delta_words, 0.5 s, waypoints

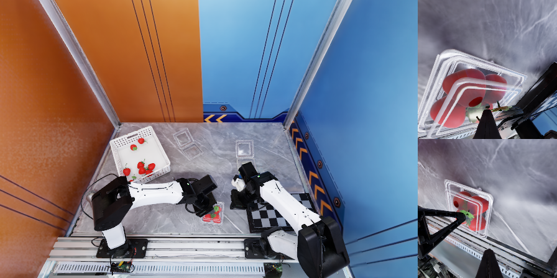R 96 794 279, -47 88 -9, 88 47 1, 0. L 11 836 279, 45 89 -7, 82 -39 42, 0. Camera 892, -1 76 65, 100 1 0

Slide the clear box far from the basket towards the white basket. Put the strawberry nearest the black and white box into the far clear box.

R near 2 tipnear 1 L left 3 up 35 tipaway 0
